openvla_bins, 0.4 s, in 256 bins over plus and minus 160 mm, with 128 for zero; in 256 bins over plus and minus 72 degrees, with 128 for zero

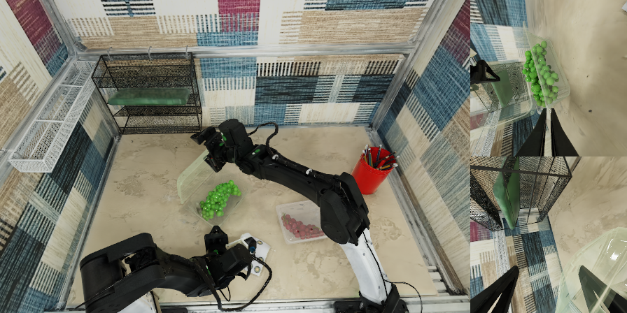R -111 -28 875, -74 -13 66, 37 75 55, 86. L -59 234 855, -10 -46 88, 4 89 46, 7. Camera 878, -2 -63 -78

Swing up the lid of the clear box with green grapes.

113 125 139 133 125 131 243 128 128 128 128 128 128 7
